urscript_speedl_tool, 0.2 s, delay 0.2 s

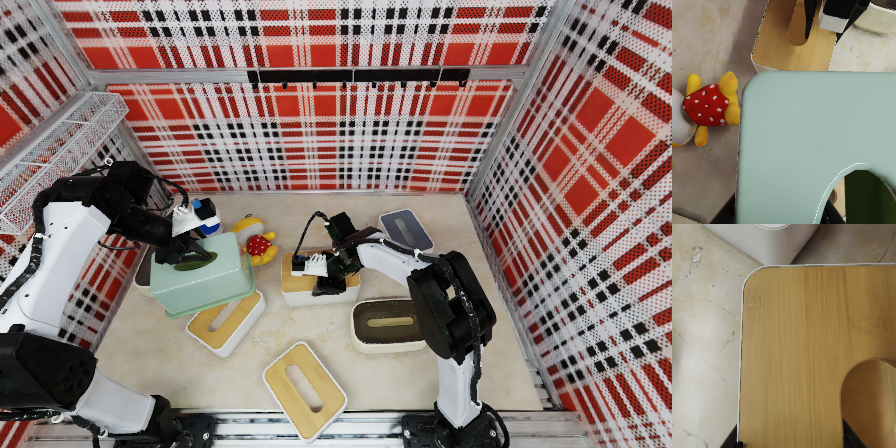R -59 714 378, -60 80 -5, -9 -1 100, 46. L -291 528 369, 53 83 18, 32 1 -95, 37. Camera 795, 0 77 64, 100 1 0

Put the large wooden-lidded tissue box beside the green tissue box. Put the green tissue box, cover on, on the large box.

speedl(in_tool([-0.005, 0.001, 0.003, 0.00, -0.02, 0.01]), a=5) # right
rq_move(85) # right
speedl(in_tool([-0.002, 0.000, 0.001, 0.00, 0.00, 0.00]), a=5) # left
rq_move(255) # left
